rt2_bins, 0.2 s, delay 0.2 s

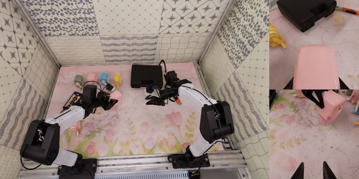R 305 -92 157, -1 80 -60, 100 1 -1, 30. L 350 115 123, 50 -64 -59, -76 -65 6, 54. Camera -100 9 906, 55 -3 -84, -5 -100 0

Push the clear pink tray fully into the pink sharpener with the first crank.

0 128 128 128 128 128 128 172 135 139 121 130 128 155 155
